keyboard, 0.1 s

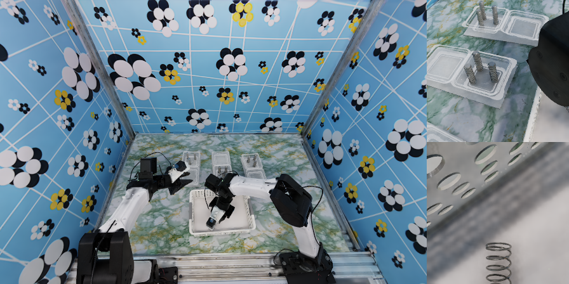R 28 856 277, -21 92 -34, -85 -1 52, 25. L -103 688 396, 79 45 41, 42 9 -91, 35. Camera 878, 1 75 66, 100 -1 0

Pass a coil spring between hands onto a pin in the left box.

-
